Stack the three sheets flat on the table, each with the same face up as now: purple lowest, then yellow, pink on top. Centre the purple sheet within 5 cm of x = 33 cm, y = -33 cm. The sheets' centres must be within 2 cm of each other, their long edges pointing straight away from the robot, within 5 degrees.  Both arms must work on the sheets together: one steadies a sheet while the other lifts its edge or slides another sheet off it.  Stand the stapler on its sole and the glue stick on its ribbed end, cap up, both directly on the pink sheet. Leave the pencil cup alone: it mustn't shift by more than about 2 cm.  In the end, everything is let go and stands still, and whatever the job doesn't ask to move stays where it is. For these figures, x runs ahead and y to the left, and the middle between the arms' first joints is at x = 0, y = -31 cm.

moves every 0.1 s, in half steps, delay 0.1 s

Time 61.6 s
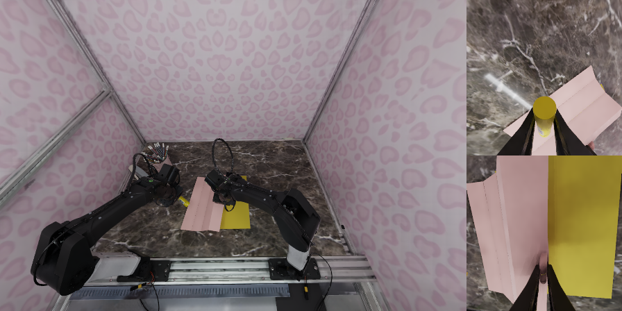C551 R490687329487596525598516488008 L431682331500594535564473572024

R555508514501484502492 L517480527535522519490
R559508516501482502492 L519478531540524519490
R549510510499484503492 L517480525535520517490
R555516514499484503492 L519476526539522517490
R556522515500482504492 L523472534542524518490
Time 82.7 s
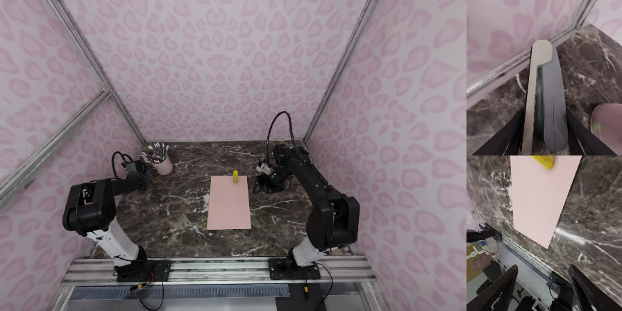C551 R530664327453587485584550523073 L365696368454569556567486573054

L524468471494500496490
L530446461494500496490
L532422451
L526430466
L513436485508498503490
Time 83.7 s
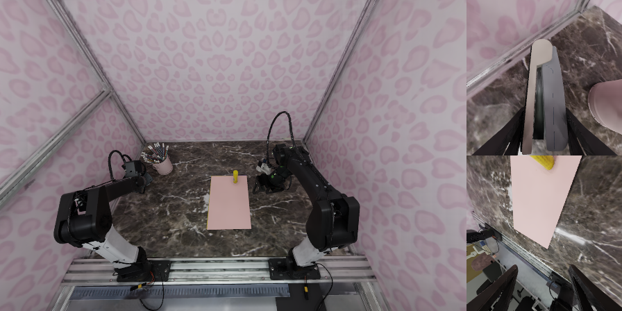C551 R530664327453587485584550523073 L370692360459576550568490572054

L493452514515496508490
L493468512510496506490
L493484508507496506490
L492492506
L494494505
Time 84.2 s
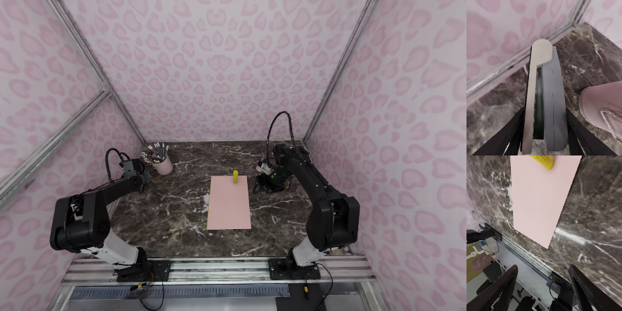C551 R530664327453587485584550523073 L370687361456572554568487573054

L495496504
hold
hold
hold
hold
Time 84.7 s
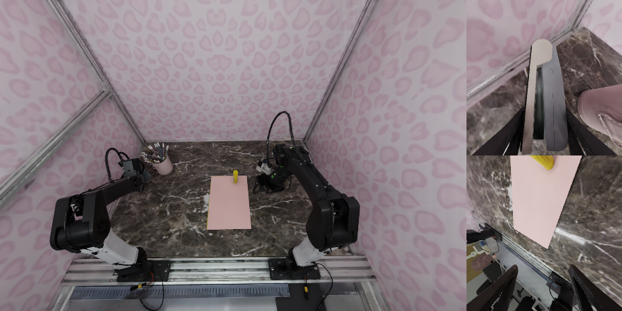C551 R530664327453587485584550523073 L370686362455571554567487573054

R470494507 L518496478
R442486514 L537488456
R430482520 L547484445
R424486523 L553480439
R429496523 L550482434
R437502521493504499500 L545494432493496499490
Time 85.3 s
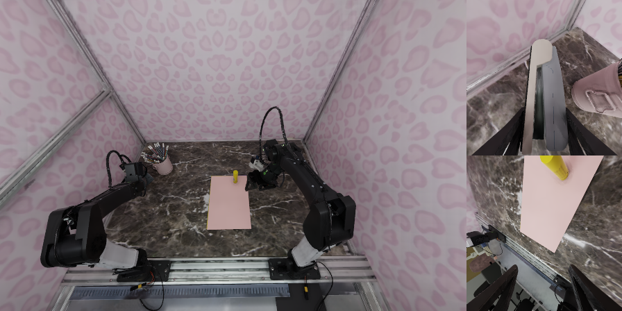C551 R519659330453587487584549525073 L378681354456568558569485571054

R441502519496504500500 L551500429491498495490
R445500520 L555500429493498494490
R450500517 L553504435493498494490
R453502518 L559502439494500492490
R457506516 L561504442495500489490
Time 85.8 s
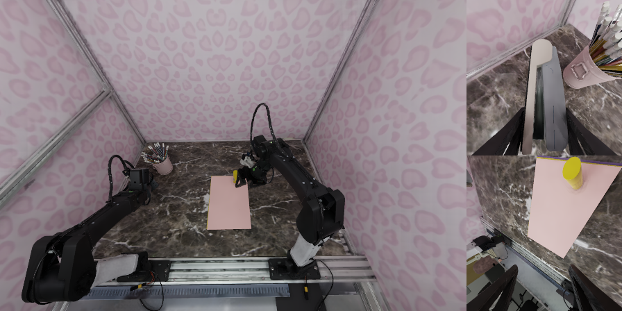C551 R510656332452587487584549524073 L390676345459568561570480569054

R460506514 L562506444494502487490
R462508514 L566506448497502484490
R464508513 L571508453499504483490
R466508512 L574508456499504483490
R469510510 L577510457499506480490
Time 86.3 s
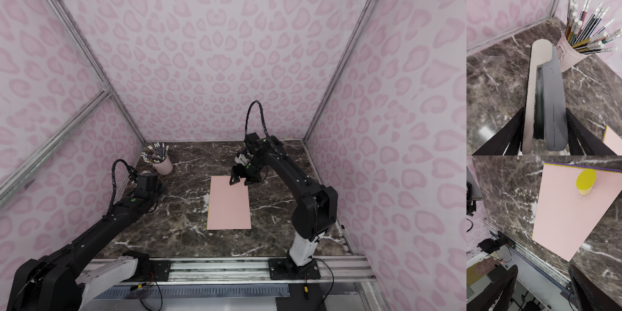C551 R504655334452587487584550523073 L407673338471568568571468562054

R471510509 L575508462501504479490
R473512508 L574508465503504479490
R479514508 L546512471498500486490
R482514504496498495500 L545514474500502487490
R482514504496498495500 L552512475502502486490
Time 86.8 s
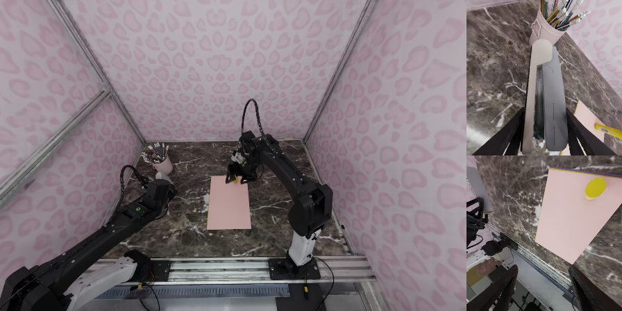C551 R500654335452587487584550523073 L422671335486566573569454555054

R478514506 L571510473505506482490
R481516502 L556506482504504485490
R483516501 L551504487506502484490
R484516503 L557504489507502483490
R482514504 L573504485511506481490
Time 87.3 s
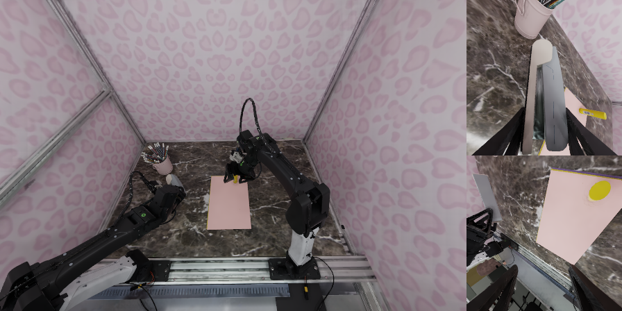C551 R498653336452587487584550523073 L436670331499563577567443548054

R484516503 L555506489508504485490
R486516502 L554508492508504485490
R484516503 L558510492510504484490
R482516504 L574510489512506483490
R484516503 L558510492507506488490
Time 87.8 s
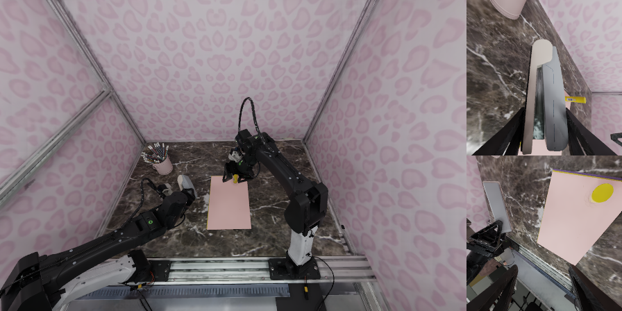C551 R497653336452587487584550523073 L451670328513556582562431538054

R484516503 L556504498510504484490
R484516503 L563502497511504481490
R482516504 L578504492515506480490
R483518501 L563506492509506487490
R484518503 L560502496512504483490
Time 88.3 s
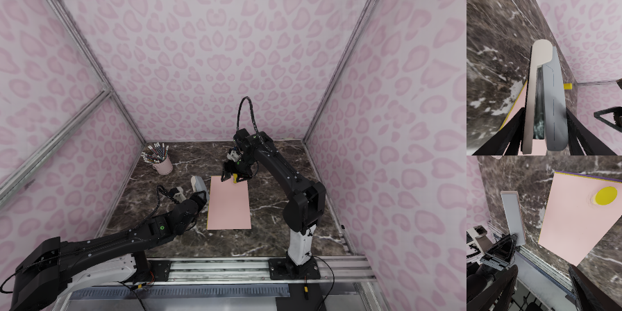C551 R495653336452587487584550523073 L466670326526548584555421529054

R484516503 L564498496513504481490
R482516504 L576500493515508480490
R484516503 L563502492512508483490
R487518502 L552498497510506484490
R489518501 L544498499511504486490
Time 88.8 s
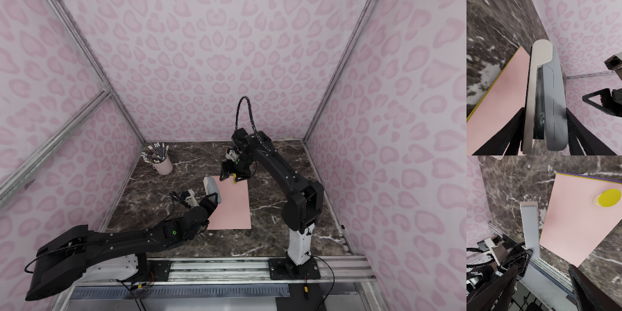C551 R494652337452587487584550523073 L478669325535538585546413520054

R489520501 L543502497510504489490
R490520502 L539504494507504492490
R490516502 L533502495506504493490
R495510503 L528500498506504493490
L526500499505504496490
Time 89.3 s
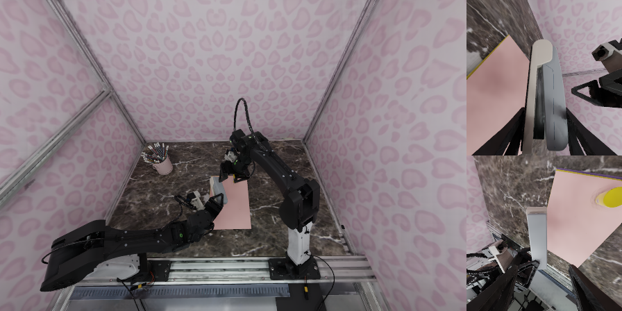C551 R493655337454587485584549523073 L485668324540532586540409515054

L526502499505504496490
L528504498504504498490
L528504498504504498490
L523502498
L518498500
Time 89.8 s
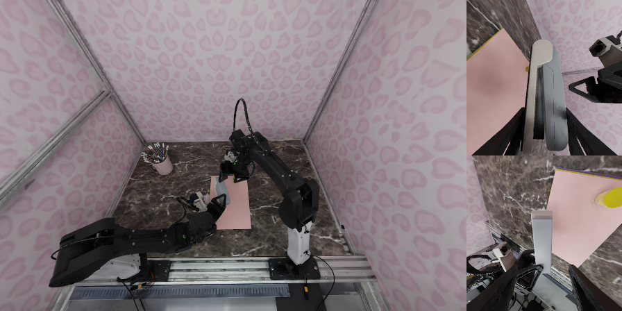C551 R493655337454587485584549523073 L488669323542529586537408513054

L514496502
L514500502
L514502502
L512502501
L511502499
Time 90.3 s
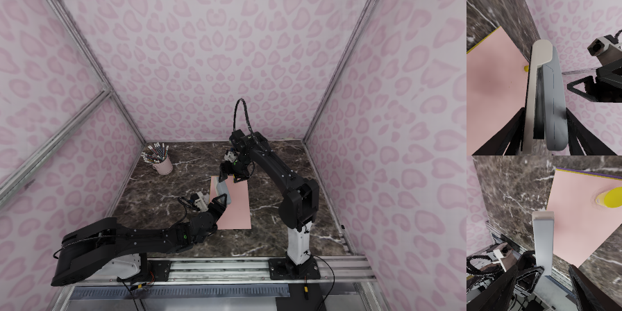C551 R493655337454587485584549523073 L489668324542528586536408512054

L506502499
L504502500
hold
hold
hold
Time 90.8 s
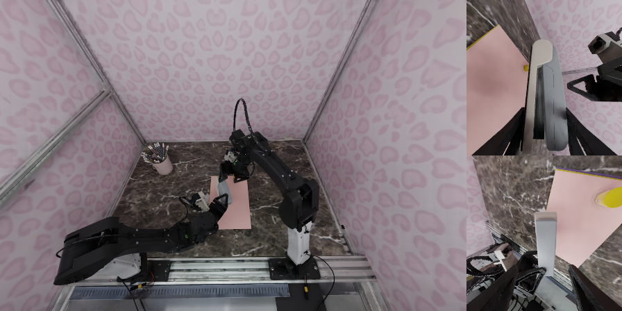C551 R493655337454587485584549523073 L489668324542528586537408512054

hold
R493516499
R485534496
R481548493
R480550492
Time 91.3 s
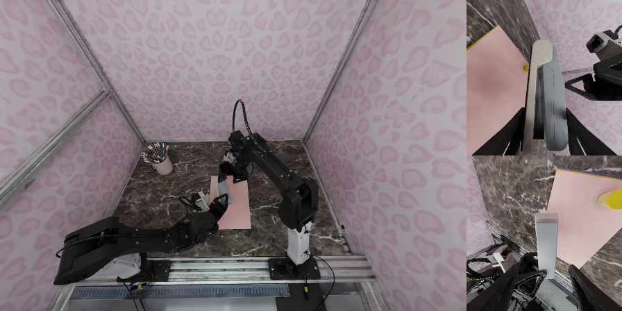C551 R491659336454587484585548523073 L489668324542528586538408512054

R481538498
R488520503
R491516504
R494516501
R494520496
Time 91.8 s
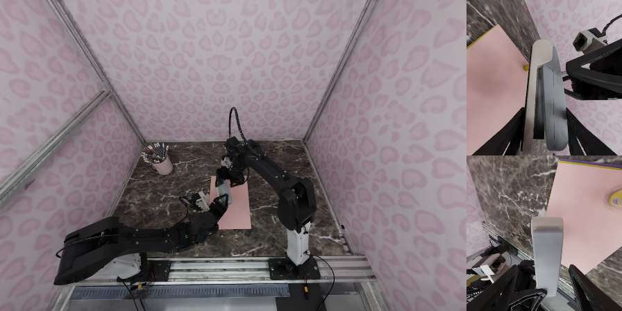C551 R488664336454587484584549523073 L489668324542528586538408512054

R493520494
R494518496
R494520496
R498518496
R501512497500502500492
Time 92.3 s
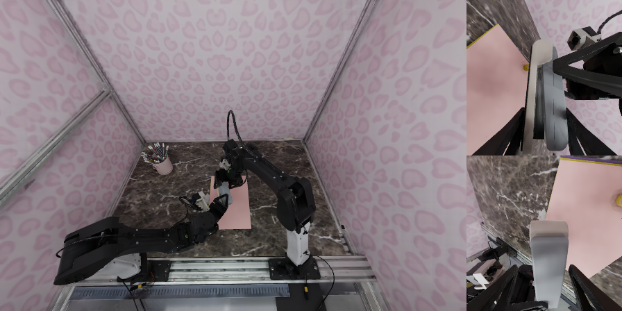C551 R486667335454587484584549523073 L490668324542528586538408512054

R502506499500502500492
R504506498500502500484
R505506496500500500484
R505506497500500500484
R505502497500500500484
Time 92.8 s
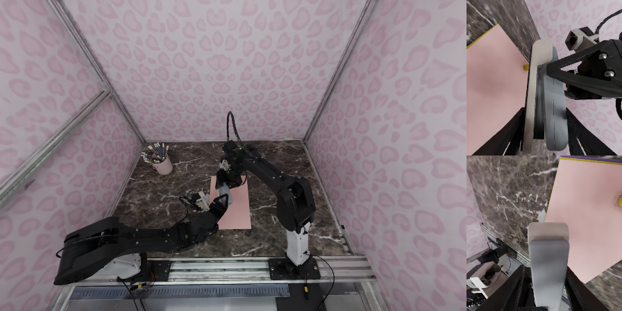C551 R486668335454587484585549522048 L490668324542528586538408512054

R502498499503500501484
R502496499501500502484
R497492499502500504484
R497492499499500503492
R497492499499500503492
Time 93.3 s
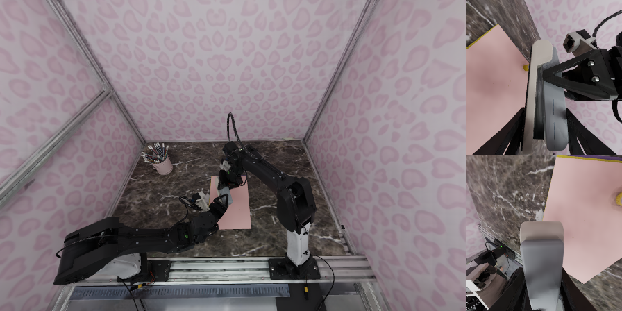C551 R487669335455588485585548522036 L489668324542528586538408512054

R497492499499500503492
R497492499
R497492499
R497494499
R497494499
R497494499
R497494499
R497494499
R497494499
R497494499
R496494500
R496494500
R496494500
R496496500 L499502498499500498533
R497496499 L499504498499500498533
L499504498500500500521
